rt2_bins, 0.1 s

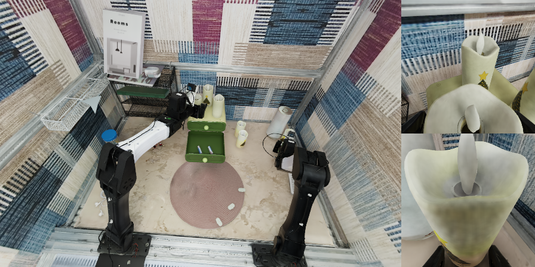R 556 -463 30, 86 -38 -34, -40 -92 0, 47. L 560 58 299, 89 -39 -23, -40 -92 1, 85. Camera -99 6 817, 66 3 -75, 7 -100 1

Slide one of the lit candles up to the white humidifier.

0 128 128 128 128 128 128 126 128 128 128 128 128 128 24
